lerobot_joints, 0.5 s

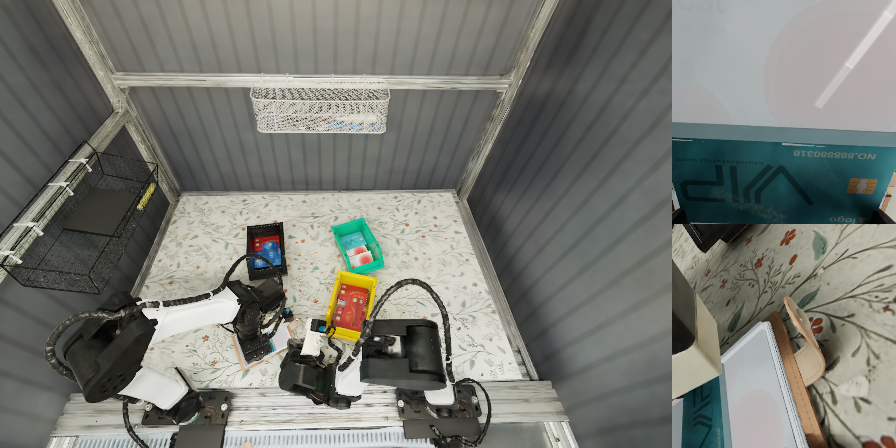R joints 84 112 35 36 44 78, 148 66 23, 74 48 -48, 7 -76 -65, 0. L joints -43 88 43 -51 -2 17, 151 170 23, -5 9 -99, -87 -49 -1, 85. Camera -131 -49 871, 64 -2 -77, -2 -100 0
{"right_j1.pos": 84.1, "right_j2.pos": 111.8, "right_j3.pos": 35.4, "right_j4.pos": 36.1, "right_j5.pos": 43.8, "right_j6.pos": 77.9, "right_grip.pos": 0, "left_j1.pos": -43.2, "left_j2.pos": 87.5, "left_j3.pos": 42.9, "left_j4.pos": -50.5, "left_j5.pos": -1.9, "left_j6.pos": 17.0, "left_grip.pos": 89}

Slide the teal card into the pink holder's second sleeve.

{"right_j1.pos": 84.0, "right_j2.pos": 111.5, "right_j3.pos": 35.5, "right_j4.pos": 34.5, "right_j5.pos": 43.0, "right_j6.pos": 77.8, "right_grip.pos": 0, "left_j1.pos": -43.2, "left_j2.pos": 88.0, "left_j3.pos": 43.4, "left_j4.pos": -50.1, "left_j5.pos": -1.6, "left_j6.pos": 16.9, "left_grip.pos": 87}
